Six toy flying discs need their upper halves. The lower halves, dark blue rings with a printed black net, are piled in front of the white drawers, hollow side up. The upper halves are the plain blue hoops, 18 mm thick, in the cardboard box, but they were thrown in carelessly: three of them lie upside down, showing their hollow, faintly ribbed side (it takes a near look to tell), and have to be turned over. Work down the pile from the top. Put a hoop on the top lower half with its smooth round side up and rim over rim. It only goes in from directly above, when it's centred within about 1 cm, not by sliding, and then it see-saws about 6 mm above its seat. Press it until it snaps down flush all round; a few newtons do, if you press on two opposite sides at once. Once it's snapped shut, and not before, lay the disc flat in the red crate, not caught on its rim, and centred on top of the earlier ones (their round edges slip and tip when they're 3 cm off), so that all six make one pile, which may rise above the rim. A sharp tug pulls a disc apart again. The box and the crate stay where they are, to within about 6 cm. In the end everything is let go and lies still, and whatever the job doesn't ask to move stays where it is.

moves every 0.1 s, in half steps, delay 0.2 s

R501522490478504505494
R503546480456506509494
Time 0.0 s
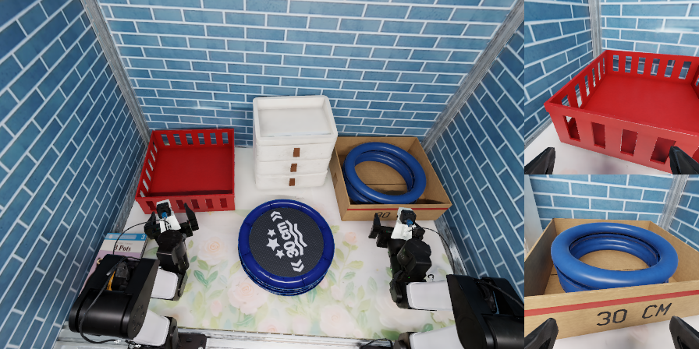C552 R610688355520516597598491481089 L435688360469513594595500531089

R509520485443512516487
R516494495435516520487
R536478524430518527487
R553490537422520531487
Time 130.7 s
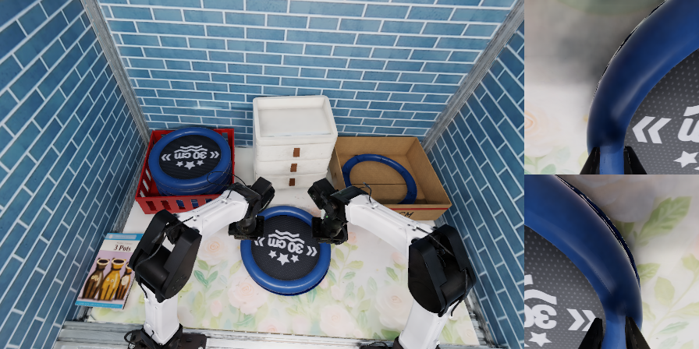C552 R558706343501600505599500490017 L495708347503600506600498493016

R506578464482494501500 L495578478484500503500
R509568457478494499500 L490572473482500505500
R511544453476494498500 L490550475484500505500
R515518449474494496500 L492528476486500503500
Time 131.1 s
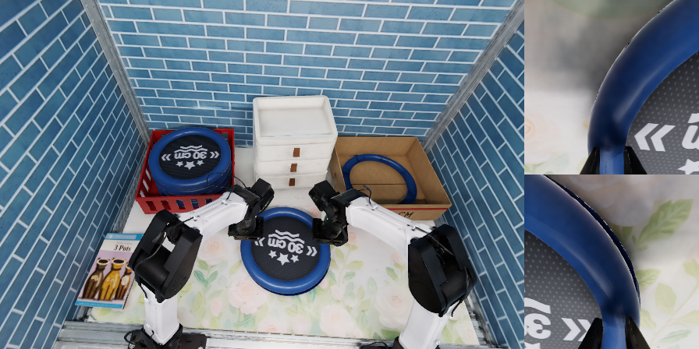C552 R559708344501600507599500490017 L495709347503600507600497493016

R523482458476494496500 L499506488500496496539
R530446470482494495500 L506482500515494487539
R548420505496496496540 L513466509536492476521
R566406534510498497540 L520444527558488464500
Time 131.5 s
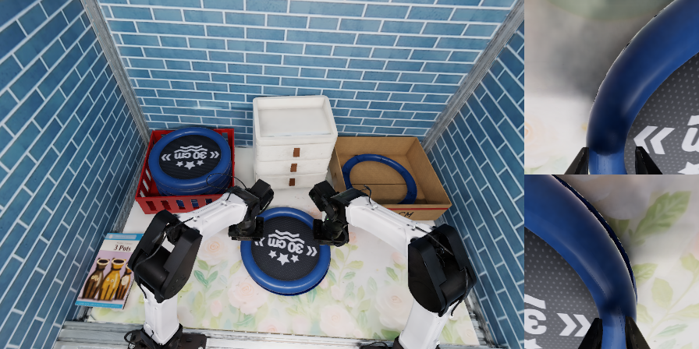C552 R560705342503600502600498490017 L494711346504600508600496493054

R600408556524502496523 L520448533567486459500
R617410573532504494500 L524460532569486459500
R628424584534504494500 L522478533566486462500
R629436596536502494500 L522482533564486462500
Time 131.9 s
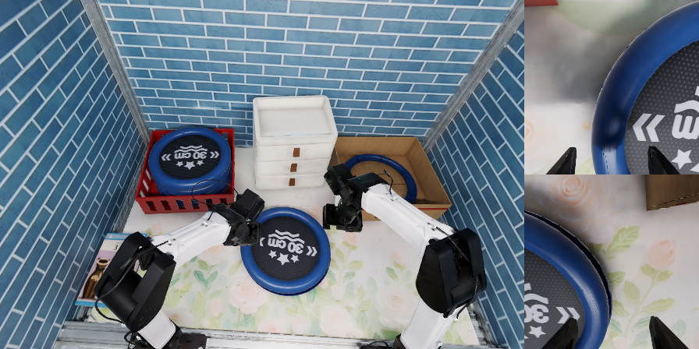C552 R572692352504599513599498484057 L494706346518592535598483495054

R629454600536500492500 L520488535560488464500
R629466604536500492500 L520490533556488466500
R627480610536500492500 L518496529546490471500
R630494614534500492500 L516502523540492475500
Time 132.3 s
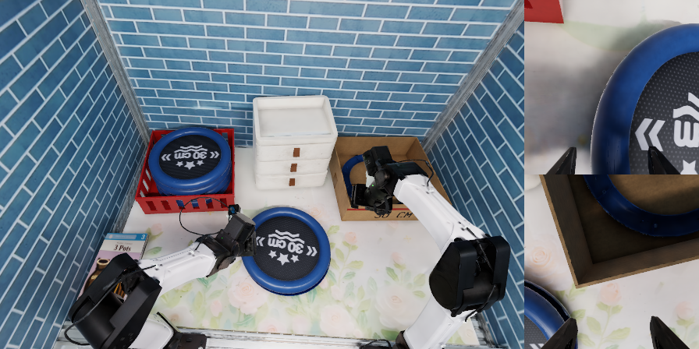C552 R592684365509596528597498476057 L493710345525580555596474494054

R632504616532500492500 L513510519527494482500
R632502616532500494500 L511522511517496487500
R626498616532498494500 L511516509509498491500
R622496612532498496500 L506518506504500496500
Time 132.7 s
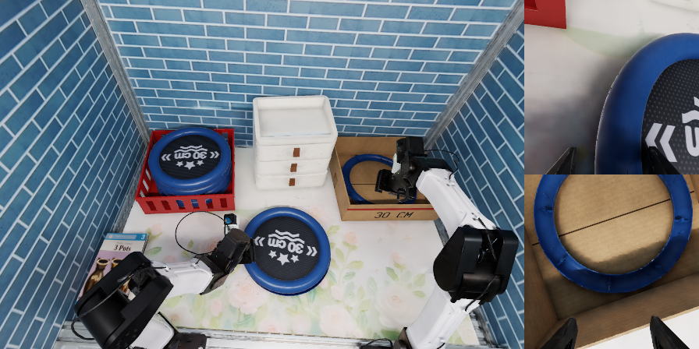C552 R618684382518589542594497467057 L493715345529568567594467492054

R605508599528496496500 L502518500500500500460
R592518588522496499500 L498520496496500500460
R564530566516492499500 L493522490494500504463
R546534553510492501500 L491524487492500507464
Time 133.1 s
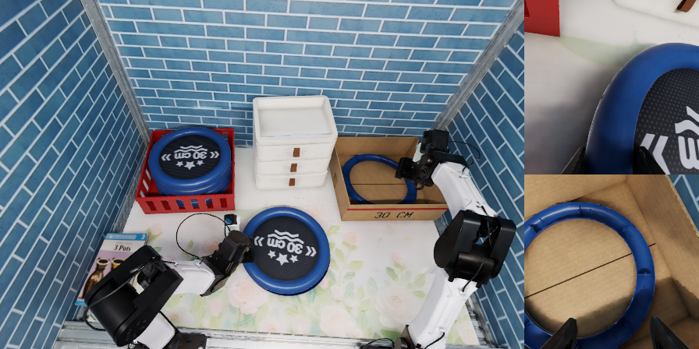C552 R639685397524583551592498461057 L494714347532564570593463491036

R524530534506490502500 L491522487492502507464
R514520529506490502500 L489520487492500507490
R505510518506490502500 L489518485491500509490
R501504514506490504500 L489516483491502509490
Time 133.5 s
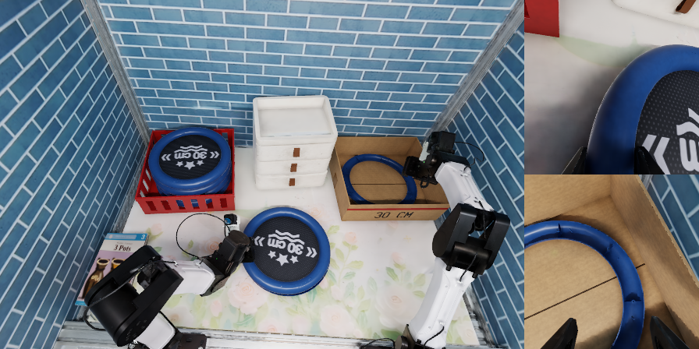C552 R645690402525582552592498460057 L494714347532564570593463491036

R497502514506490504500 L487504483489502511490
R499502512504490504500 L489492485491502509490
R499504510504492502500 L493478490493502509490
R499504510504492502500 L500468496496502504490
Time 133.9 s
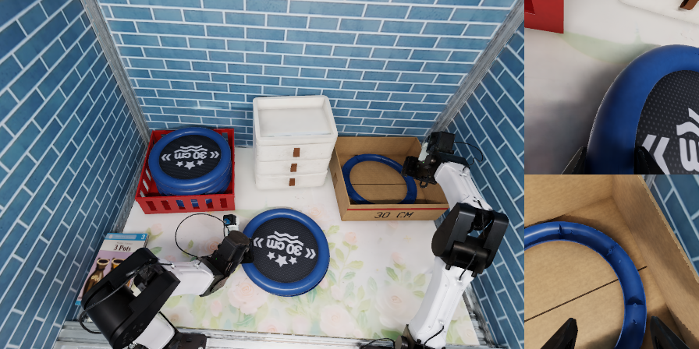C552 R645691403524581553592499461057 L493714346530566569593465493036

R500508506502492502500 L506464504
R500510504 L511460509504502498490
R498510500 L515466513506502496490
R498506500 L515470513506502494490
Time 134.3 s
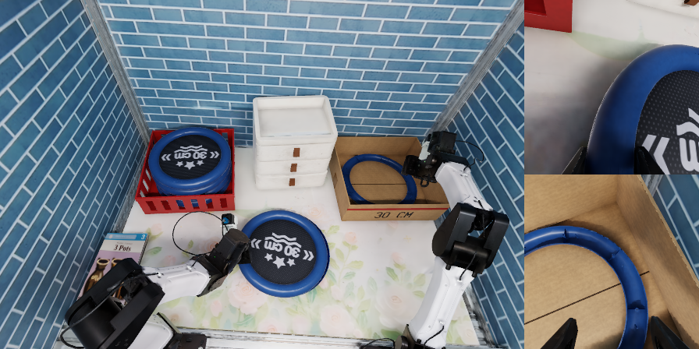C552 R645690404522580556593500464057 L491711344528569567594468494036

L517470515508502493490
L517470515508502493490
L517472515508502493490
L517472515508502493490
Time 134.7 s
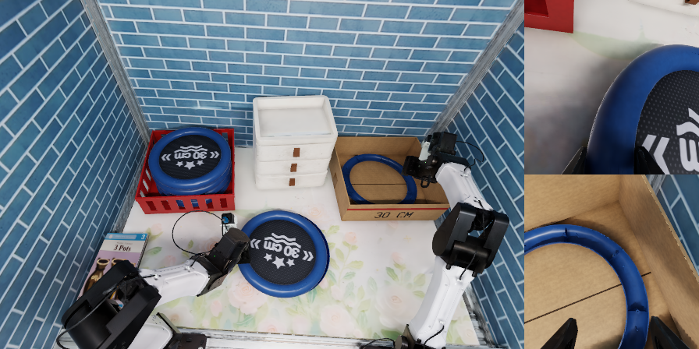C552 R645691404521580556594500465057 L491711344528570566595468494036

L517472515507502491490
L515478511506502494490
L511484507504500494490
L508492503
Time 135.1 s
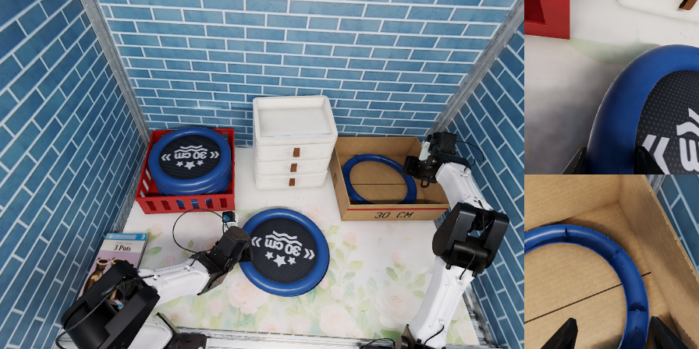C552 R645691404521580556594500465057 L492708345529568567594467493036

L506496502
L506496502
L504496502
L504498502
L504498502
hold
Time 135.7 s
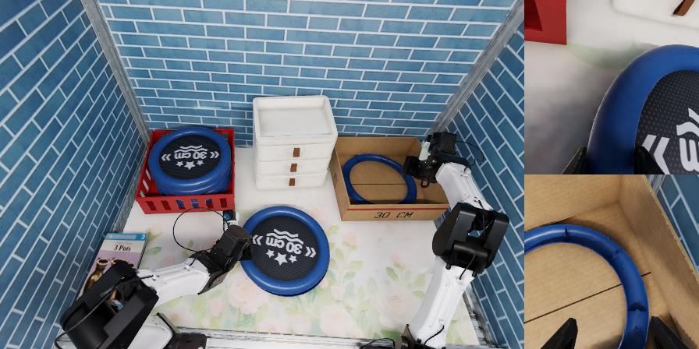C552 R645691404521580556594500465057 L493707346529567568594467492036

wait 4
R504506502502500500500 L496500494496500502490
R508510503504500498500 L491500491494500506490
R516526503506500498500 L481482485491498509490
R526538502508500497500 L471464480489498511490
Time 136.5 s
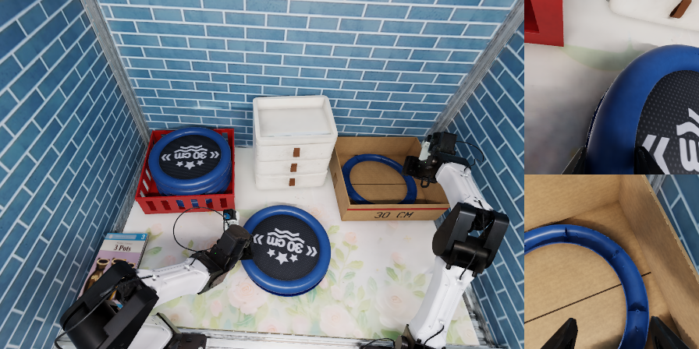C552 R645692404521580556594500465057 L493706346530567568594466492036

R536548500508502497500 L457430479487494511490
R538552502510500495500 L444410478487492513490
R530556502510500497500 L428394479487488511490
R522556505508498497500 L418390477485486513490
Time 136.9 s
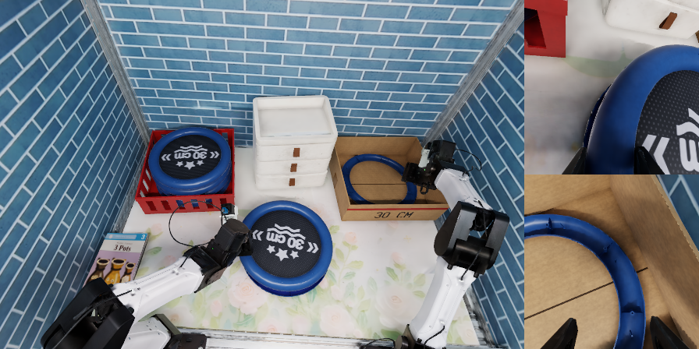C552 R650701402522580555593500463057 L492692346530566569593465493036

R514546507508498497500 L402402478485484513490
R511538509508498497500 L397414481485484511490
R507528510508498497500 L375444482485480511490
R505522508506498498500 L363462485487478509490
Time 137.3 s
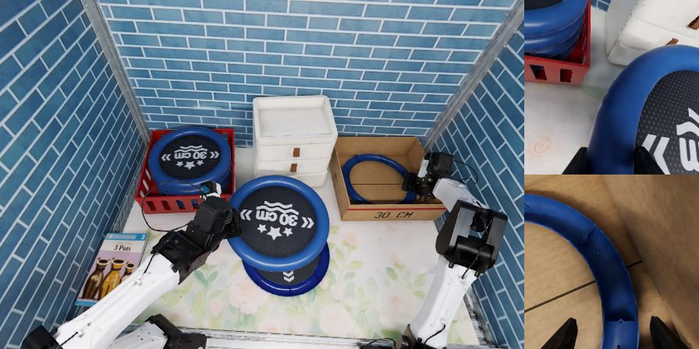C552 R653711400523581555592499462057 L480667347525562574592461502036

R505516508506498500500 L349478490489474509490
R504514506 L345482496492472507490
R504510504 L355486520496470504490
R502510502 L366488539498468504490
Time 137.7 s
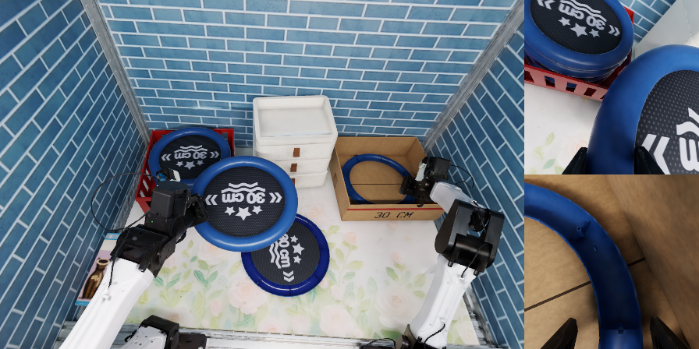C552 R653714400523580555592500462057 L454657348508563578590462522036

R500506504 L391500575498470502490
R500504504 L405510604500468502490
R500504504 L418518628502468500490
R500502504 L423518637504464500490
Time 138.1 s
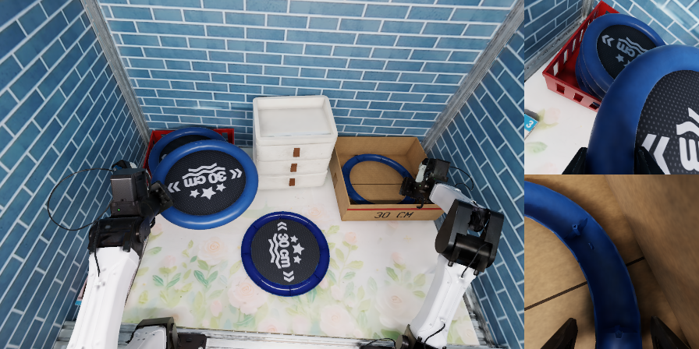C552 R653716400523580556592500462057 L434657358491564576583462541036

R500502502 L425518637506462502490
L427518633508462501490
L435528610508468501490
L442538592506472502490
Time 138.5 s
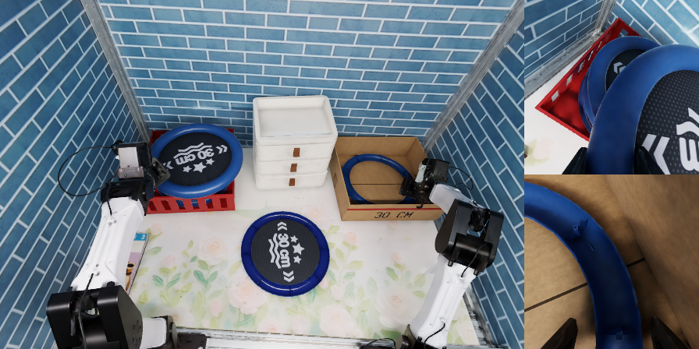C552 R653716400523579556592500462057 L426661377483565574577462551036

L454542561502480502490
L465542540500486504490
R500500500498500500467 L473532520500490504490
R500500500498500500467 L479522509500492504490
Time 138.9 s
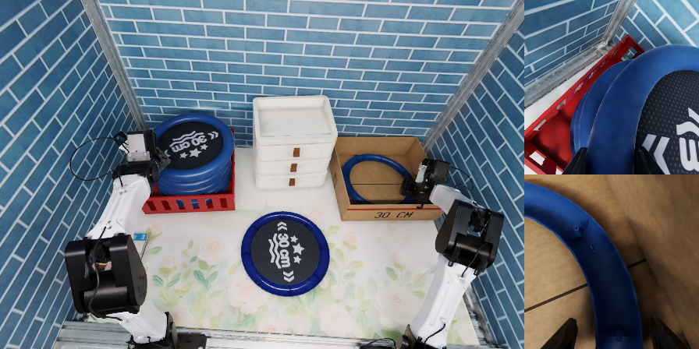C552 R653716401523579557593500463057 L420669392475565572571462559036

R500500500498500500481 L480518503498492502490
R500500500498500500487 L482522499496494502490
R500500498498500500487 L482524497494494502490
R500502498498500500487 L482524497494494502490
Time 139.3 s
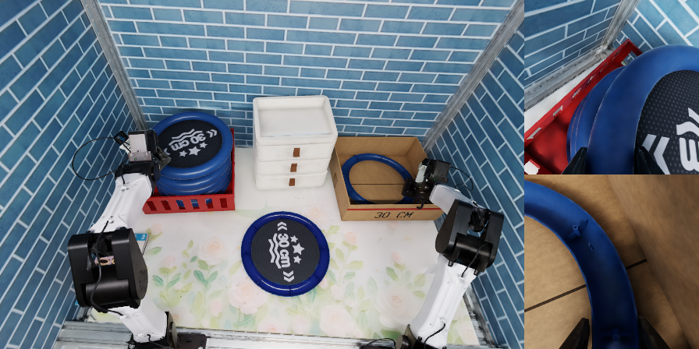C552 R653716401523579557593500463037 L420669394474563573571461559036

R500496498 L482524495494494502490
R498490496 L482524495494494502490
R498480498 L486522495494494502490
R498470498 L492516497496496502490
R500466500 L498512496
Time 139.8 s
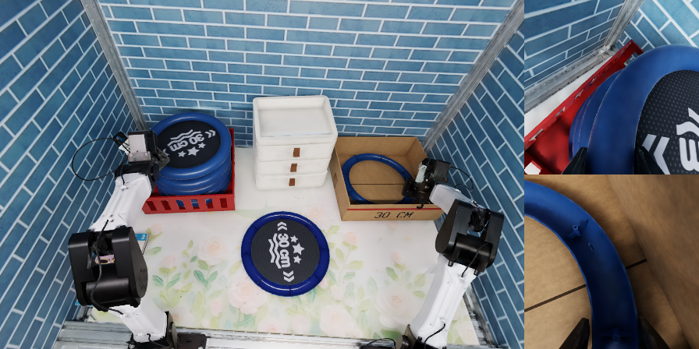C552 R653716401522579557593500463037 L418670394472563572570462561036

R500460502 L500508496
R500464504 L502506496
R500464506
R502466506506500498490
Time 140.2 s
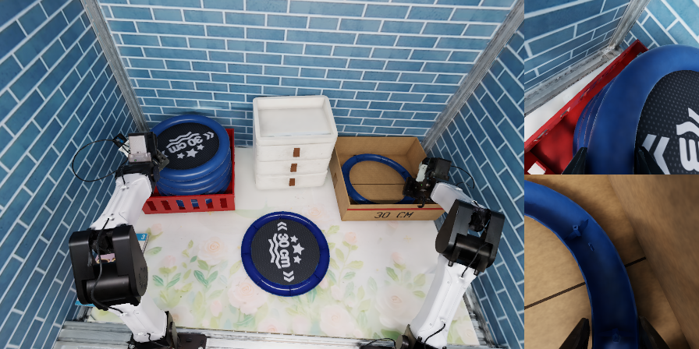C552 R653715400521581555593500463037 L417672393471564571569463562036

R502468506506500498490
R503468508506500498490
R503466508506500498490
R503468508506500498490
R503470508508502497490
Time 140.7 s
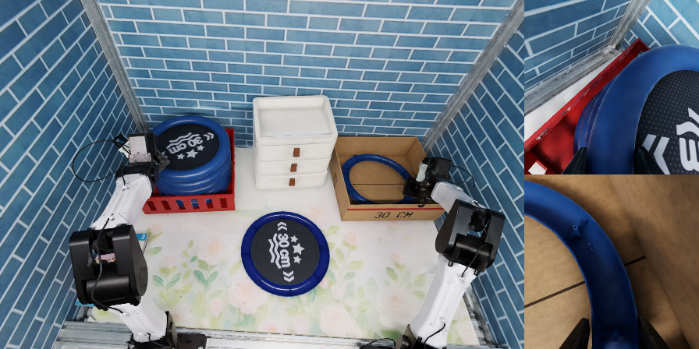C552 R653715400521581554593500463037 L417672393471564571569463562036

R503470508508502497490
R505472508508502497490
R504474506506502498490
R504482506
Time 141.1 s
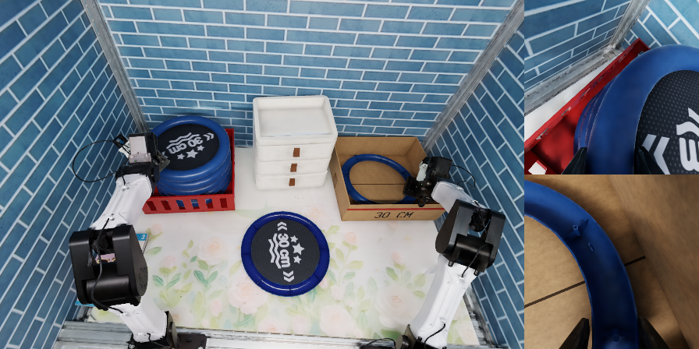C552 R653714400521581554593500463037 L417672393471564571569463562036

R502492504
hold
hold
hold
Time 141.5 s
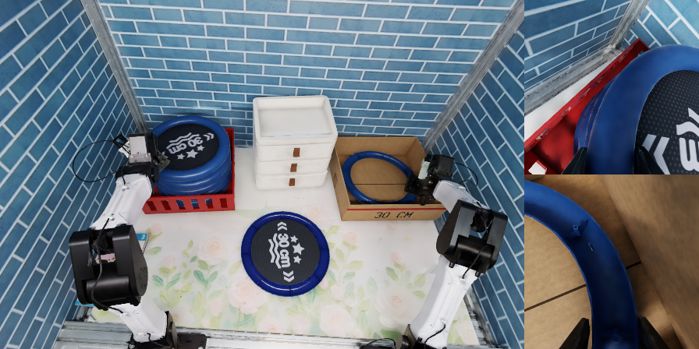C552 R654711400523580556593500463037 L417672393471564571569463562036

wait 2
R500494500 L501502508
R498490496496500500490 L499508516504500500490
R496470494 L498520526
R493452490492500503490 L498536532504500498490
R491430485492500505490 L498552532
R489412483490500505490 L500558528
R487402481490500505490 L501544520496500498514
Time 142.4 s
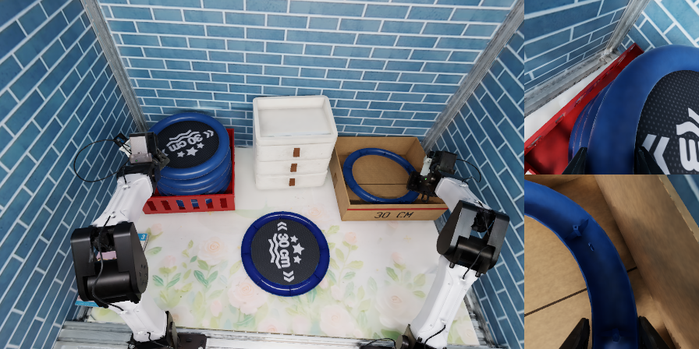C552 R654706401523580556593500462037 L417673396471562573569461561036

R485402481490498505490 L501530514498502498514
R478412473490498505490 L501520508498502498513
R472422466492498505490 L500524502494502498500
R454436447495494510490 L504526494488502499500
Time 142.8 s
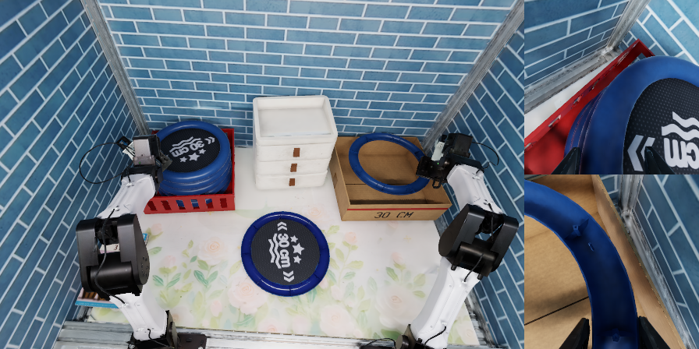C552 R655686403524578558592500462037 L417677398471561573569460561049

R442442436499492516490 L505524488484504499500
R418456409506486532490 L507502482482504497500
R403472392509480544490 L509478477480506495500
R390484379514476555490 L530448466485510485530
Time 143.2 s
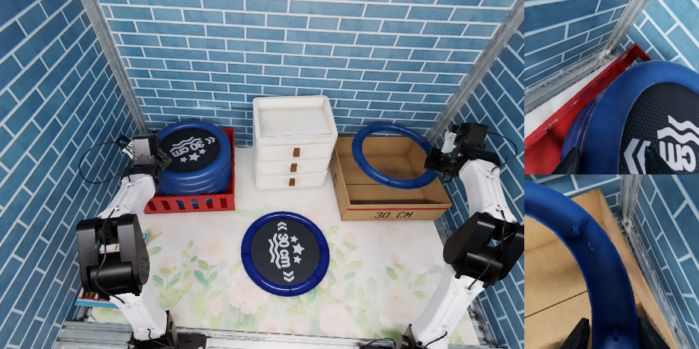C552 R649670394520576561593504463037 L417677399471561573568460561049

R388482383518476563490 L551432453488516477530
R375486400522478567490 L587442424490522465516
R360488417525478571490 L614456408491528454500
R340496442527476570490 L639484391488536445500
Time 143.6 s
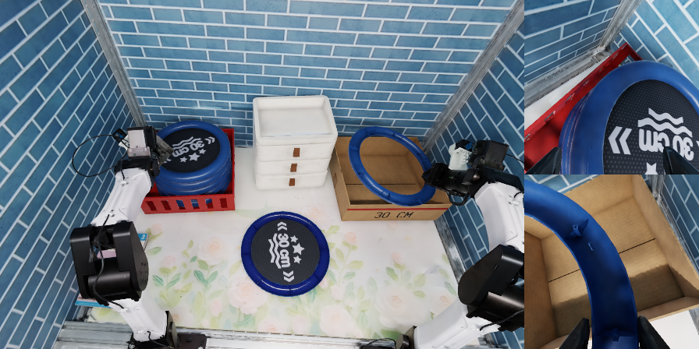C552 R635665372497573568591530472037 L421665395479563575567453558078

R327500459527476572490 L656514380484540439500
R314496472527476572490 L662532373480542437500
R314490478527476570490 L662532375482542437500
R318480480529478568490 L660522377484542435500
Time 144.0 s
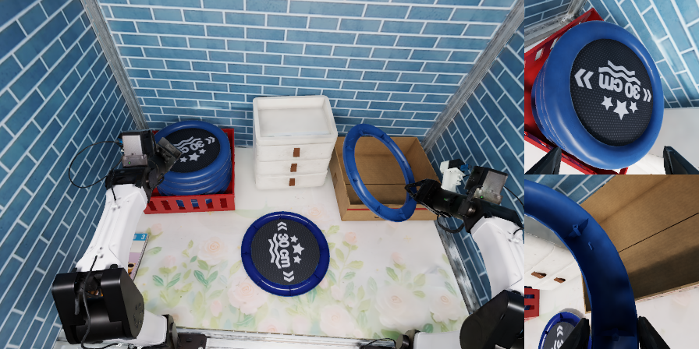C552 R614664363474560575581557483037 L438657382503561579562437546079

R322472480528480566490 L656514380486542435500
R326464477528482566490 L651504384490542435500
R330456477530484566490 L649498388492542432500
R338452475530486564490 L643490394494542432500
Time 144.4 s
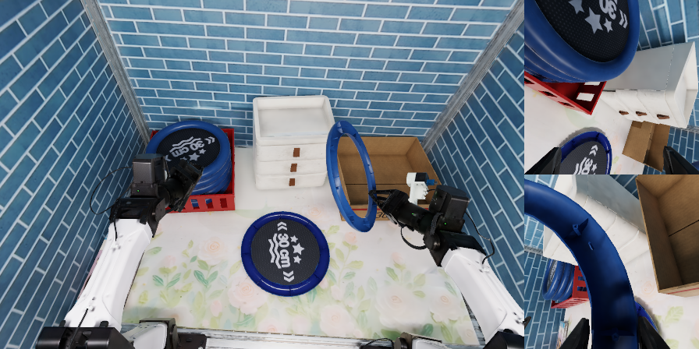C552 R585664357449538577560580500037 L462658363537556574548420537079

R346448476530490564490 L640484399495542430500
R350446474528494562490 L636482401498542432500
R352452474524494561490 L632480401498542432500
R370468476517496551490 L615484412498538442500
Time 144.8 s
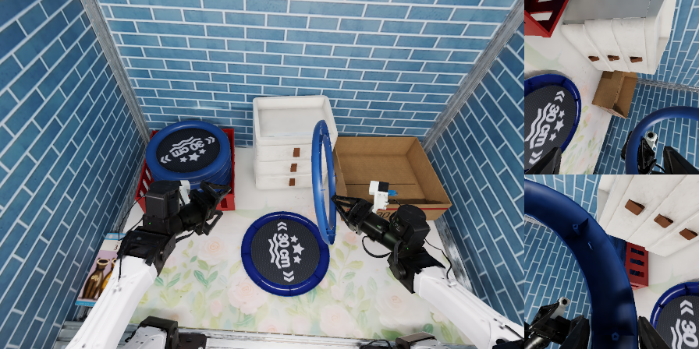C552 R551659350429508570528594518037 L487658344570536561523407528079

R388478479513498543490 L597488423497532452500
R421494487508500530490 L567498446496524468500
R441504492505500518490 L546510461495516482500
R472498504505502512490 L521508485497508492500
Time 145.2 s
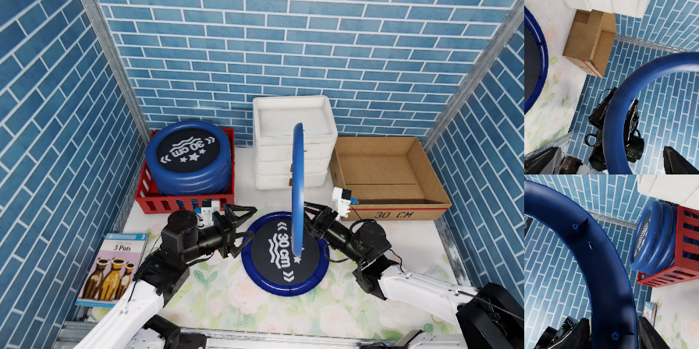C552 R527658344424490564507597523037 L504659330588516545504404527079

R488496507505504508490 L510510493
R496502506504504504490 L504510500
R496510504 L504518498496502504500
R494516504 L504520498494502504500
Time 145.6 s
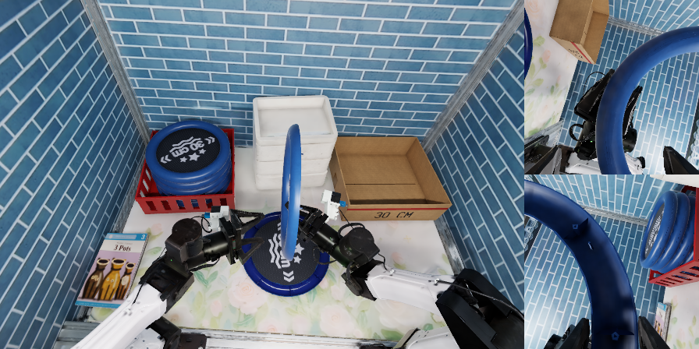C552 R524656344425484564501597526037 L507657328590511543499403526079

R494520504 L504522498494502506500
R496518504 L502522498494502506500
R498510502 L502520500494502504500
L502518500496502504500
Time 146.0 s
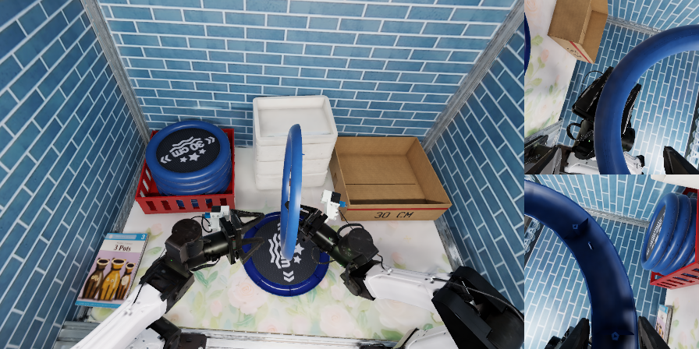C552 R524658344425484564501597525037 L507658328590511543499403526079

L500512500
L500506498
R500504500
R500504500
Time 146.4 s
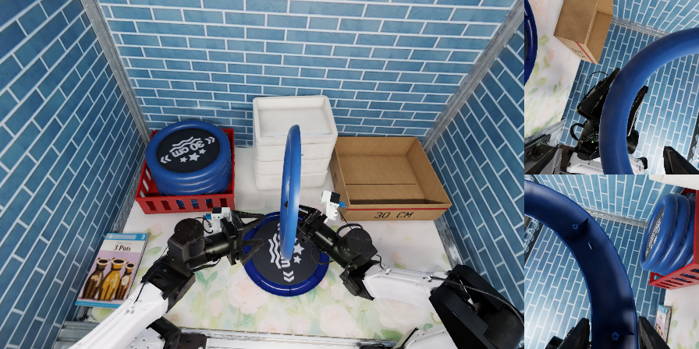C552 R524658345425484564501597526037 L507660328590513542501404528079

R500504500
hold
hold
hold
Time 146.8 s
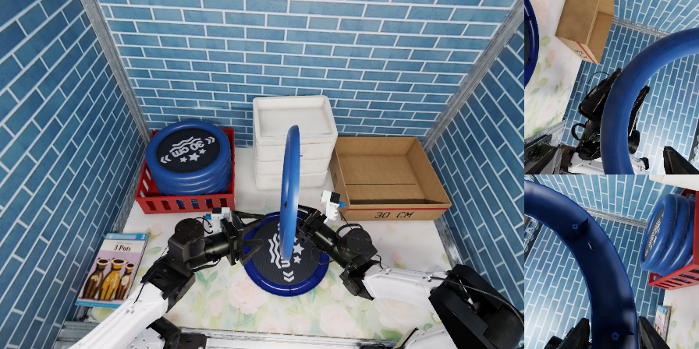C552 R524658345425484564502596526037 L507660328590514542501404528079

hold
L506494502500498500500
L514492505502496498500
L528492506
L541490509502494498500
L549484511502494496500
